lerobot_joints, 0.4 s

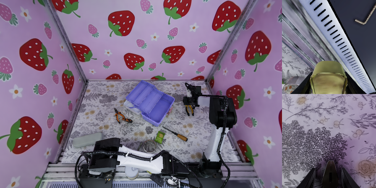R joints -3 122 72 -6 -4 -5, 503 -325 14, 58 3 -82, 5 -100 0, 45. L joints -94 109 79 -59 0 31, -21 -44 68, 0 0 -100, -83 56 0, 55. Camera -124 53 877, 63 0 -78, -1 -100 0
{"right_j1.pos": -3.0, "right_j2.pos": 121.6, "right_j3.pos": 72.5, "right_j4.pos": -5.7, "right_j5.pos": -4.3, "right_j6.pos": -5.4, "right_grip.pos": 49, "left_j1.pos": -93.5, "left_j2.pos": 109.3, "left_j3.pos": 79.0, "left_j4.pos": -59.3, "left_j5.pos": -0.3, "left_j6.pos": 30.6, "left_grip.pos": 60}

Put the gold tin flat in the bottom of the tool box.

{"right_j1.pos": -3.1, "right_j2.pos": 121.7, "right_j3.pos": 72.2, "right_j4.pos": -6.7, "right_j5.pos": -4.3, "right_j6.pos": -5.5, "right_grip.pos": 50, "left_j1.pos": -93.0, "left_j2.pos": 109.2, "left_j3.pos": 79.3, "left_j4.pos": -59.6, "left_j5.pos": 0.2, "left_j6.pos": 31.1, "left_grip.pos": 43}
